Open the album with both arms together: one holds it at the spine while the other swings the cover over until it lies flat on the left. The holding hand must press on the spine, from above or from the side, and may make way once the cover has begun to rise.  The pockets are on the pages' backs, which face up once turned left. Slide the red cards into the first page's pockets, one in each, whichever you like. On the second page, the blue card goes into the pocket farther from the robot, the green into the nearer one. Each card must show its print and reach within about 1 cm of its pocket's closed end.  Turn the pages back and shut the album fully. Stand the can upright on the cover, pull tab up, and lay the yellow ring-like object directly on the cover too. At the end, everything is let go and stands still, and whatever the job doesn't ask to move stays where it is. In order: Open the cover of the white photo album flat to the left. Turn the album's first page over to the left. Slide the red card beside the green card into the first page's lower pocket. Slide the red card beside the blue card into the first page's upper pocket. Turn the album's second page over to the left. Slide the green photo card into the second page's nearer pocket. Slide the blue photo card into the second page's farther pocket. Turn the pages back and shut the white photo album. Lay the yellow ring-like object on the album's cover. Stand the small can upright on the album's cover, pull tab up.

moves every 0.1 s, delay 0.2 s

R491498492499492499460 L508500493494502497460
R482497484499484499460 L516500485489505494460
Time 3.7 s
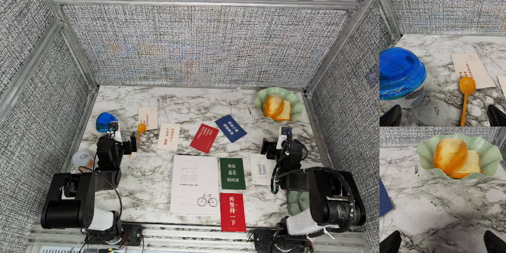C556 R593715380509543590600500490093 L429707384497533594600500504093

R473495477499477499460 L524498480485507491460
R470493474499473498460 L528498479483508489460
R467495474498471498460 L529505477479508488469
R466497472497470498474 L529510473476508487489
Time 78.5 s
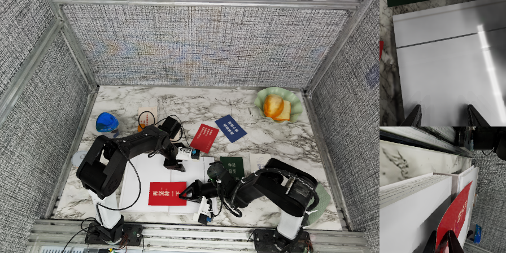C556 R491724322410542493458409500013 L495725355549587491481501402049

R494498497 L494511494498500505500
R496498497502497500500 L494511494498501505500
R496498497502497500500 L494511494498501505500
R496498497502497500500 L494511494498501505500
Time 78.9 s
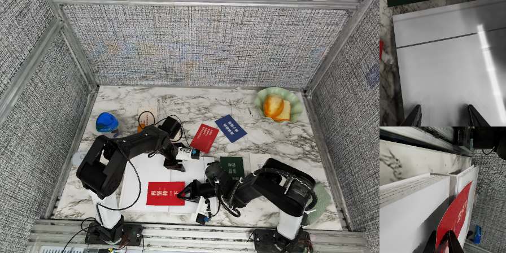C556 R490724322410542493457409500013 L495725355549587491481501402049

R497499497502497501500 L494511494498501505500
R498499497502497501500 L494511494498500505500
R498499497502498501500 L494511494498501505500
R498499497 L494511494498501505500
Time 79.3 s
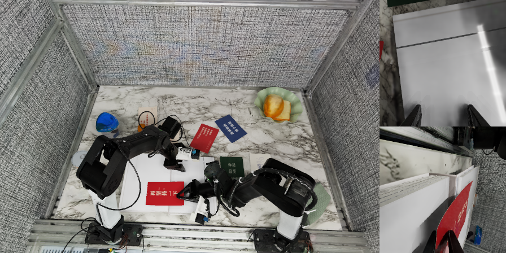C556 R489724322410543493457410499013 L495725355549587491481501402049

R498499498 L494511494498501505500
R499499498 L494511494498501505500
L494511494498501505500
L494511494498500505500
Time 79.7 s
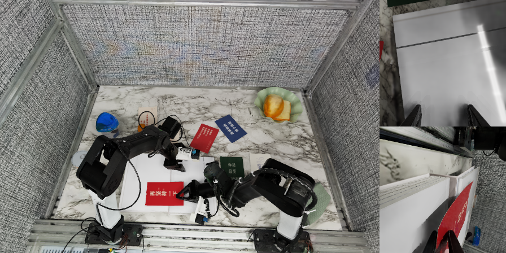C556 R489724322410543493457410498013 L495725355549587491481501402049

R503496499500499501507 L494511494498500505512
R506493500500499501507 L494511494498501505512
R512491500499499500505 L493512493497501505507
R519490500 L493512491496501505500
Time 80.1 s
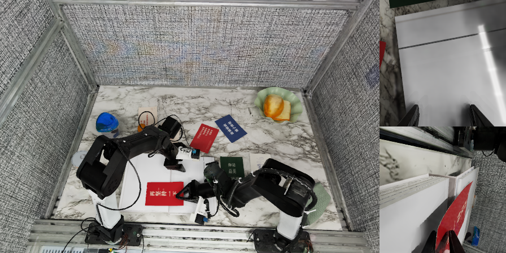C556 R488724322410542493458409497016 L496725356550587492481502402057

R527485499 L496504494496501505500
R531480501 L499496497496501505500
R535480504501504502500 L495482493497499507500
R535479507502508503500 L492467490498496507500
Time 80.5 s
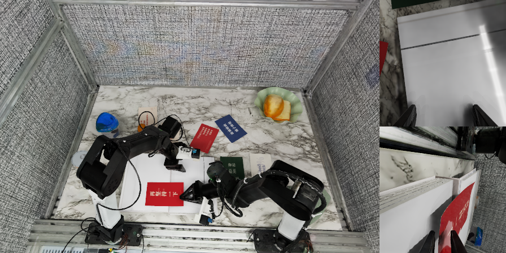C556 R496724320412547492453412500018 L496725356549587492481501402060

R532479508503509503500 L490457490499494506500
R530477512505511504500 L499457482501493504500
R530478515506513503500 L510462475504493502500
R531480515506513503500 L516471466504493501500
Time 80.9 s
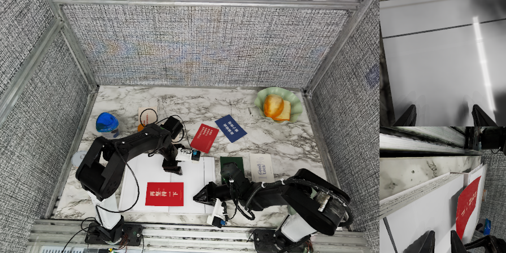C556 R508723319414551497449414506018 L492721351539592489484495401061

R522485514505510503500 L515480461502492502500
R513489512505506504500 L514483464502490501500
R506492509505502505500 L516483467503489500500
R502493509506501506500 L517484468504489500500
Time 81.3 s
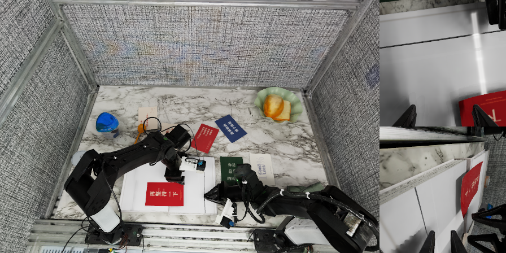C556 R516722320415553506448415511018 L495718338533594491486495401061

R498493509506501507500 L519486470504488499500
R495490509507500508500 L517487478504489498500
R494489510508500508500 L513494491504490496500
R496493509507501507500 L510499503504492494500
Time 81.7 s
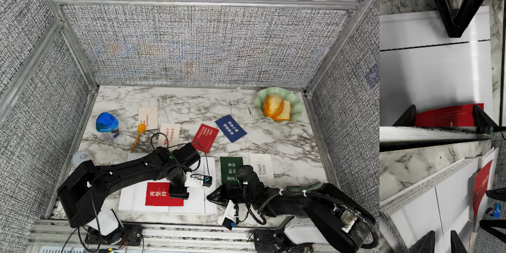C556 R518725320416554507447416513018 L498719322526596493491495400061

R497498508506501507500 L509503508504494493500
R499502507505501505500 L510504509504496493500
R500505507504502504500 L512506510503497493500
R503509505502503502500 L513508509503498493500
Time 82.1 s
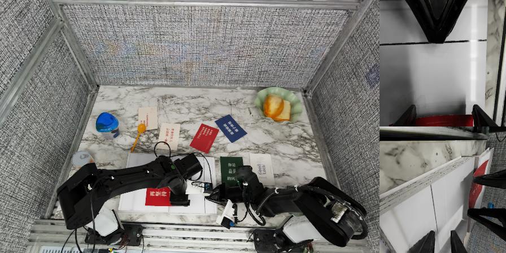C556 R517725321414550507451413508018 L497723320524597495496496400061

R506509504501503500500 L512503509503498493500
R508509503499504498500 L510500507502498494500
R510510502498505497500 L506499504501498496500
R510510502498505496500 L503499502
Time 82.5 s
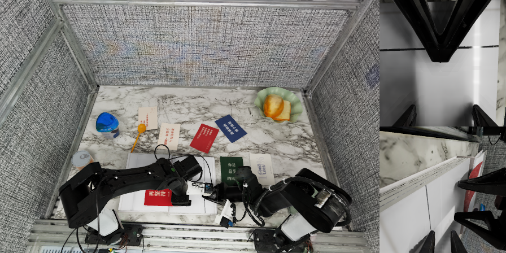C556 R514725322411544507456410503018 L499726322528596498496499400061

R510510502497505496500 L497499501499499501500
R510510502497505496500 L491499501499498504500
R510509502497505496500 L484498501499499507500
R510510502497505496500 L479498501499499510500
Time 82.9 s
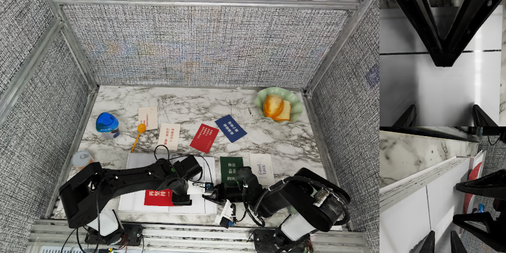C556 R514725322411544508456410502018 L500726322529596499496500400061

R509509502497504496500 L472498500499499510500
R508509502497504496500 L468497500499499509500
R508510502497504496500 L466497499499499507500
R508509502497504496500 L465497497499499506500
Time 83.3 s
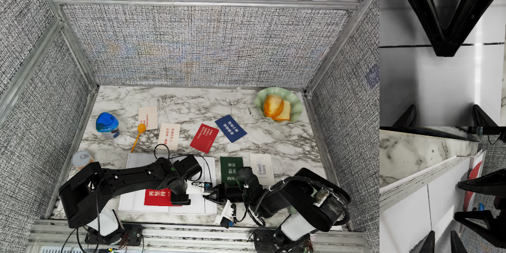C556 R515725322410544508456410502018 L497726323526597499497500400061

R508509502497504496500 L468496496499500505500
R508509502497504496500 L471496496499501504500
R508509502497504496500 L476496496499501503500
R507509501497504496500 L480496496499501502500
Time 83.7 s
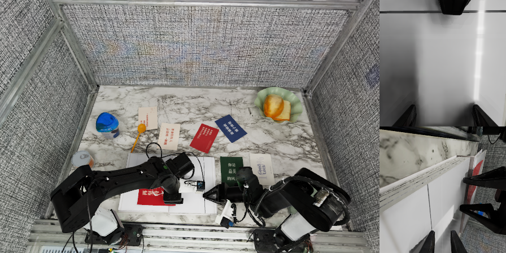C556 R515725322410544508456410502018 L489725324522598500499500400061

R507509501497504496500 L483495496
R507509501497504496500 L485494497
R507509501497504496500 L486493497
R507509501497504496500 L487492497
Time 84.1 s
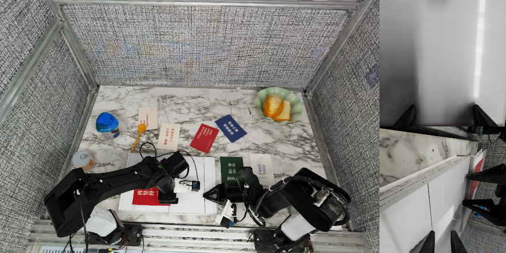C556 R515725322410544508456410502018 L485725323522598500499500400061

R507509501497504496500 L487492497
R507509501497504496500 L488492498
R507509501497503496500 L487492498
R507509501497503496500 L485493497
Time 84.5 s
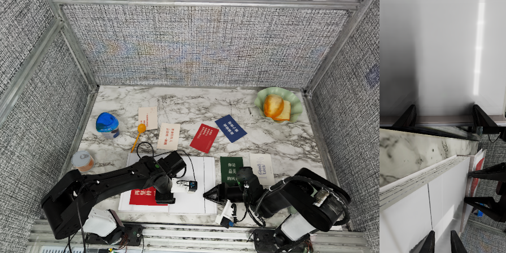C556 R515725322410544508456410503018 L483725323521598499499500400061

R507509501497503496500 L483493497
R507509501497503496500 L480494497499501503500
R507509501497503495500 L478496496499501504500
R507509501497503495500 L477497495499501505500
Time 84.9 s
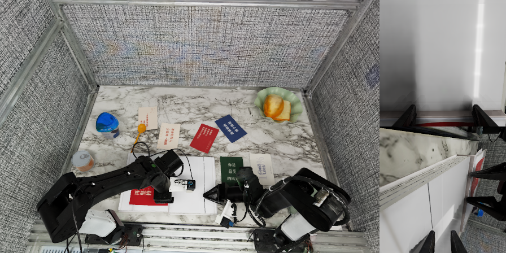C556 R515725323410544509456410503018 L482724324524597499499500400061

R507509500497503496500 L476498494499501505500
R506509500497503496500 L478499494499501505500
R506509500497503496500 L479497494498501505500
R506509500497503496500 L480496494498501506500
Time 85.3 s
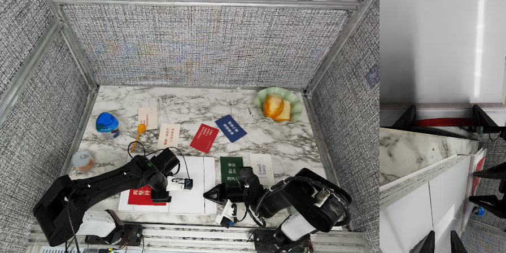C556 R515725323411544509456410503018 L480723324525597500499500400061

R506509500497503496500 L483491494498501506500
R506509500497503496500 L488486494499501505500
R506509500497503496500 L491483495499501504500
R506509500497503496500 L495480497
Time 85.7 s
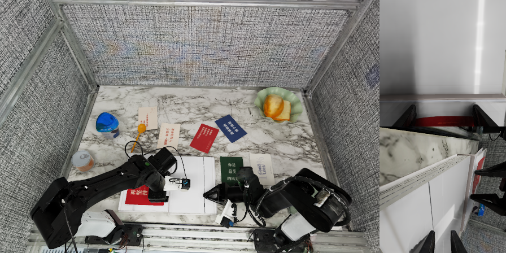C556 R515725323411544509456410503018 L477722324523597499498500400061

R506509500497503496500 L497479499
R506509500497503496500 L500478501
R506509500497503496500 L504476503502500496500
R506509500497503496500 L508474506504500495500
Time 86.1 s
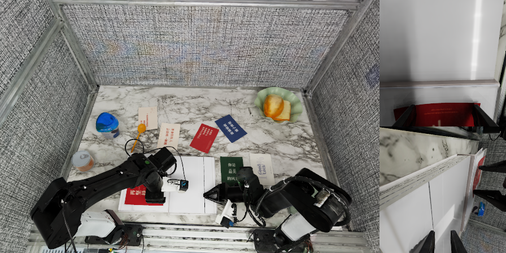C556 R515725323411544509456410503018 L474721322515599496499496400061

R506509500497503496500 L509476507504500494500
R506509500497503496500 L510478507504500494500
R506509500497503496500 L509481506504500494500
R506509500497503496500 L510482507504500494500
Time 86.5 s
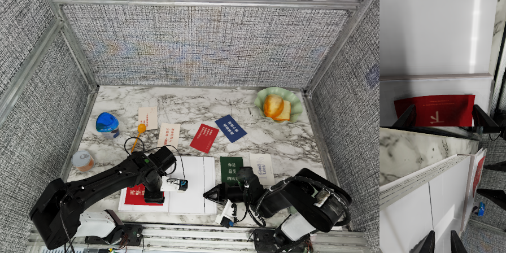C556 R515725323411544509456410503018 L473719322514599495499496400061

R506509500497503496500 L510482507504500494500
R506509500497503496500 L510482507504500493500
R506509500497503496500 L509485506504500494500
R506509500497503496500 L506491503502500496500
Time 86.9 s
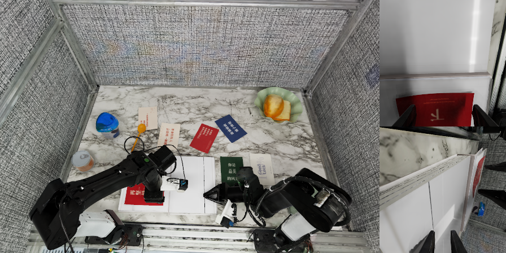C556 R515725323411544509456410503018 L473717322515599496499496400061

R506509500497503496500 L504497500
R506509500497503496500 L502499499
R506509500497503496500
R506509500497503496500
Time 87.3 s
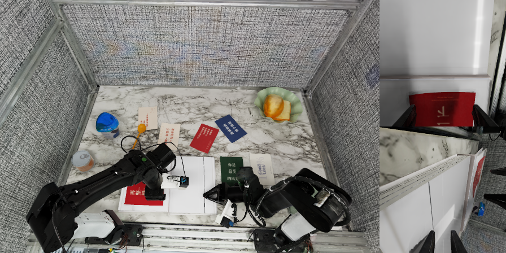C556 R515725323411544509456410503018 L475714323519598499498499400061

R506509500497503496500
R506509500497503496500
R506509500497503496500
R506498501493509494538 L500489501500500498460
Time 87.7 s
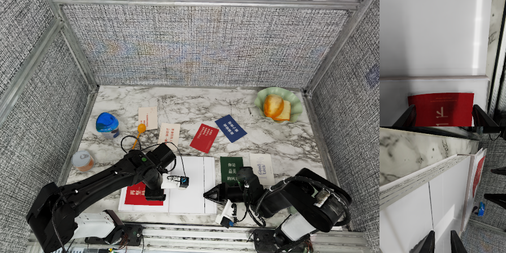C556 R515725323411544509456410503018 L475714323519598498498499400061

R506488501488516492538 L500477501500499496460
R509486501483522488521 L500468504501499494460
R508485501480523487500 L498466507501500493478
R504478507480523490500 L495475514499500493491
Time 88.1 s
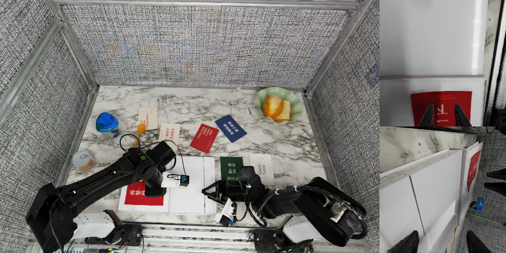C556 R517721323414549516453413513054 L476709324523597499499500400009

R499470514483523494500 L493484521498501494500
R496465521486523497500 L493493526498502494500
R493462525488522500500 L495498528499504494500
R492461530489521502500 L496499529500505494500
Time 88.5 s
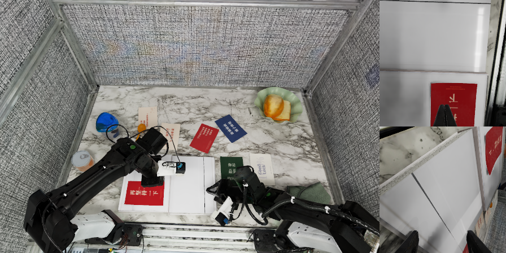C556 R521721324428565522446426540054 L475701331530595501503500400000

R490461534491521503500 L498498531501505493500
R490463537491521504500 L499497534501504492500
R490463539492521504500 L499498535502504492500
R489463541492521505500 L499498535502504492500
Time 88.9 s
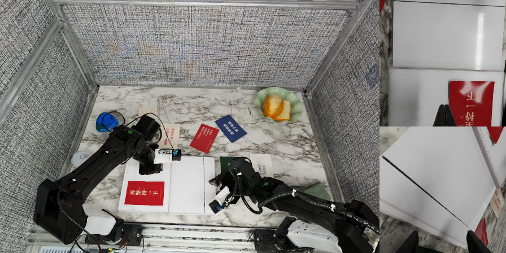C556 R524718331443578527451442566054 L473700342536593499504498400000

R488462542493521505500 L499499535502504492500
R488465542494521505500 L499500535502503492500
R488467541494521505500 L499501536502503492500
R488471541494521505500 L499502535502503492500
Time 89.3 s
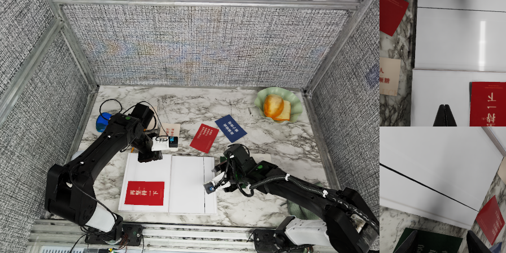C556 R527716340455585527463454581054 L472700352541591499504498400000

R488472542494521505500 L499502536502503491500
R488475543494521505500 L498504535502502491500
R487476543495522504500 L498505535502502491500
R487480542495522504500 L498505534501502492500
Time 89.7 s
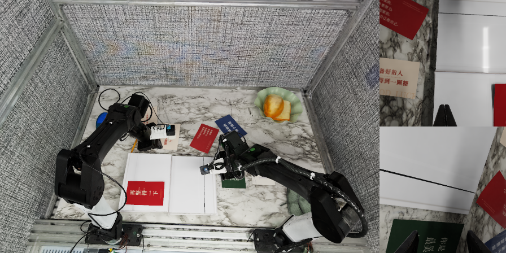C556 R529715349468592524480469593054 L471700364547588500504498400000

R488482542495522504500 L498506535501502492500
R489485542495522504500 L498507534501502491500
R489487543495522504500 L497509532500502491500
R488489543495522503500 L497510531500502491500
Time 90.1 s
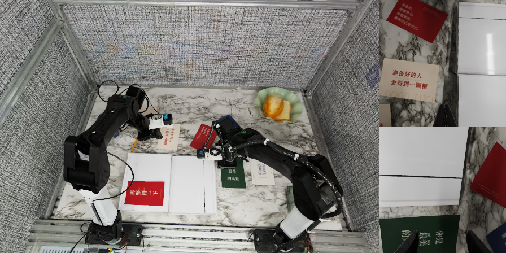C556 R531717359482597516502484599054 L470701377554584502504499400000

R488490543495522503500 L498510531500502492500
R488491541495521503500 L498511530500502492500
R489491539496520503500 L498511530499501492500
R489492535497519503500 L497512528499501492500
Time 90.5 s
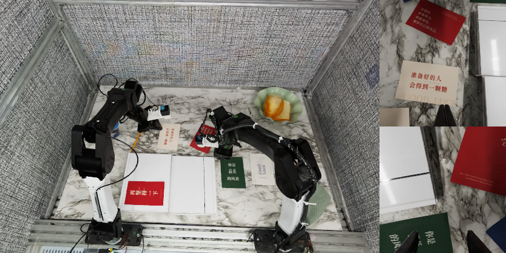C556 R532719368491599509521493598054 L469704388559581503505500400000

R489493533497518504500 L496512527498501492500
R489496530500514505500 L497512524498501492500
R488499528502509506500 L498511521498501492500
R487495523505505508500 L499510511497501494500
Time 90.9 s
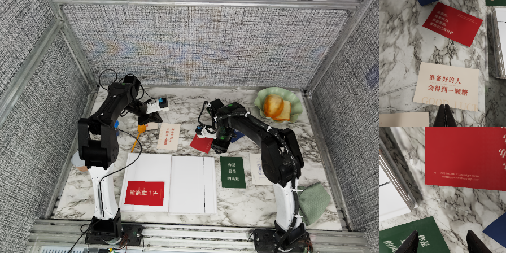C556 R533723375498600499538501592054 L469706399564577504505501400000

R484495523507503509500 L499509508497501494500
R483495525509502510500 L499508507497501495500
R482498526509501510500 L499509509498501495500
R482497526509501510500 L499510505498501496500
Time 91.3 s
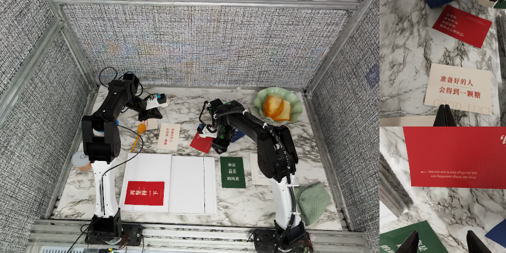C556 R535726376500600495543505590054 L468707405567574504505501400000

R481497526510501510500 L499510502497501497500
R481496526510500510500 L499509502497501497500
R481497527510500511500 L499508504498501497500
R482499526510500510500 L498510504497501496500
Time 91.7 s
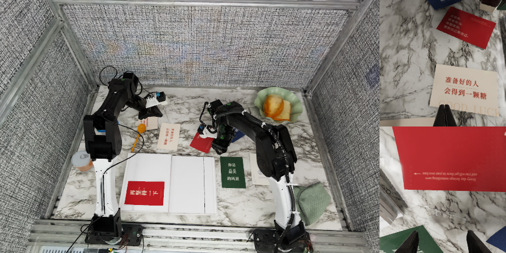C556 R536729376501600494544505590054 L468708408569572504505501400000

R482500526510500510500 L498510504497501496500
R482497525510500510500 L499510502497501497500
R481495524510500510500 L499509499497501497500
R481492523509500510500 L500508497497501498500
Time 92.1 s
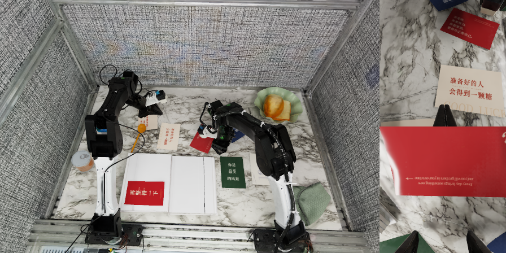C556 R536731378500600495545505589054 L468708410570571504505501400000

R482492522509500510500 L500508498497501498500
R482491522509500510500 L500508498498500498500
R482491522509500510500 L500509498498500498500
R482491521509500509500 L499509497
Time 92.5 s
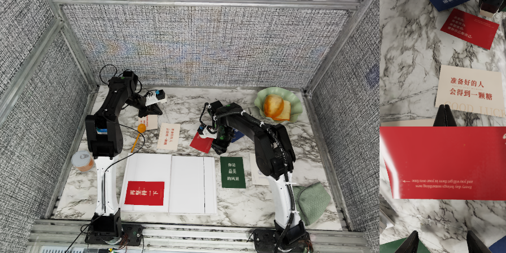C556 R536732378500600495545504589054 L468708410570571504505501400000

R484491517507499508500 L499508497
R487491514506499506500 L499506499
R491492510504499505500 L500504500
R495495506503500503500 L501502500
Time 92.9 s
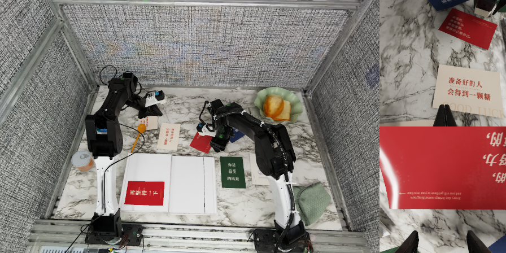C556 R533731382494600501545502589054 L468710409571570502505498400000

R499497502
R500497500
R502498499 L501498500
R502498499 L500497500
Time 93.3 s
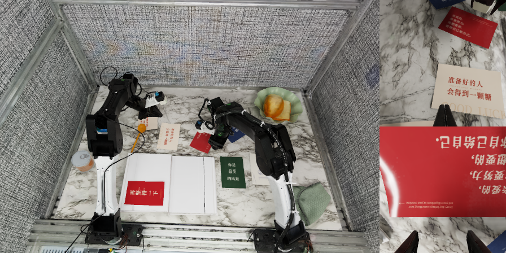C556 R531730384491600503545501589054 L468711409572570502505498400000

R502498499 L500497500
R502498499 L501498500
R502498498 L500498500
R502498498 L500498500
R501498498 L500498500
R501498499 L500498500
L500498500
L500498500
L500498500
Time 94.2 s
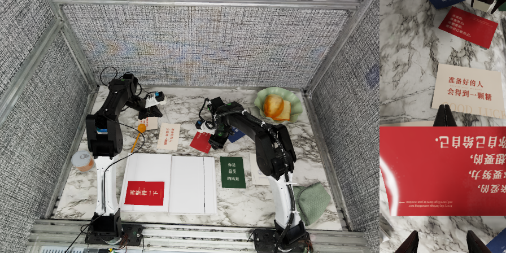C556 R531730384491600503545501589054 L468711410572570502505498400000

L500498500
L500498500
R502506501 L500498500
R503511503
R502512504 L500498500
R500512505 L500498500
R498513504
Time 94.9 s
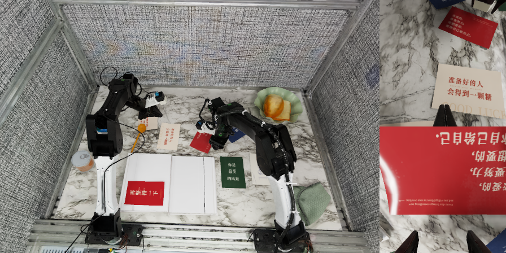C556 R532730384491600503545501589054 L468711410572570502505498400000

R497515503
R497516502
R497518502
R492518504498497499500
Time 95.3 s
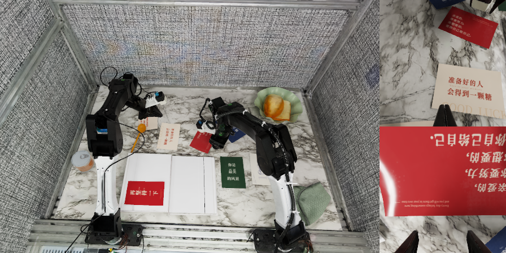C556 R532730385491599504545500589054 L468711410572570502505498400000

R488518507498495498500
R483517511498491498500
R482515512498488498500
R481513508498485498500
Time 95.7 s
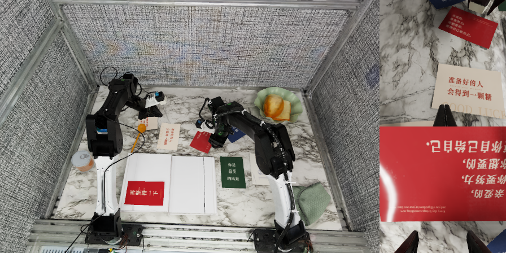C556 R531731387491599505544500590054 L468711410572570502505498400000

R481514505497483498500
R481515502496482497500
R481516502496482497500
R483517498495484497500
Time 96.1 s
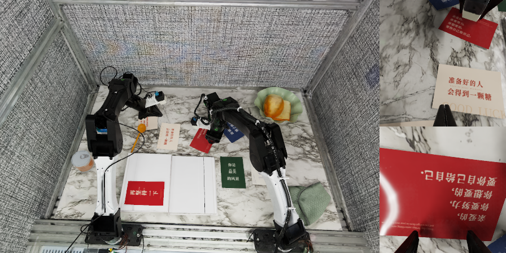C556 R526731393490599506532498595054 L468711410572570502505498400000

R485518496495486497500
R490515494495491498500
R494512495496494499500
R498502497498497500500
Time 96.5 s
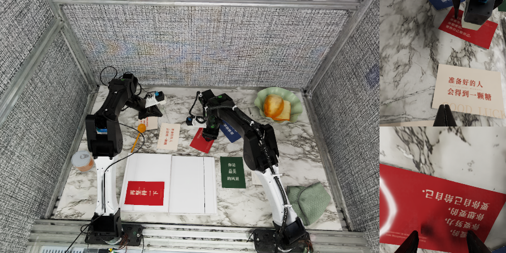C556 R522731396490599505518497598054 L468711409572570502505498400000

R498492502501499502500
R496478505504500504500 L514503504
R493464506507500505500 L529504507499499501500
R493460506508499506500 L532505508
